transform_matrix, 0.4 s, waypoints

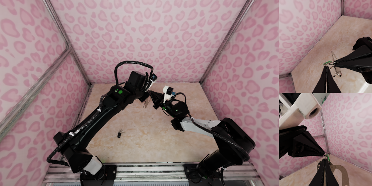R 362 -6 311, 58 75 33, 82 -55 -19, 2. L 369 28 329, 69 -38 -61, -67 -66 -34, 1. Camera -49 60 800, 64 0 -77, -1 -100 -1
right matrix: -0.040 0.816 0.576 0.362 -0.377 -0.546 0.748 -0.006 0.925 -0.187 0.330 0.311; gripper: 0.002
left matrix: 0.273 -0.669 0.691 0.369 -0.648 -0.659 -0.382 0.028 0.711 -0.344 -0.613 0.329; gripper: 0.001

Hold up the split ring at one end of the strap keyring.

right matrix: -0.047 0.817 0.575 0.366 -0.381 -0.547 0.746 -0.002 0.923 -0.183 0.337 0.314; gripper: 0.000
left matrix: 0.272 -0.669 0.692 0.369 -0.648 -0.659 -0.382 0.028 0.711 -0.344 -0.613 0.330; gripper: 0.000
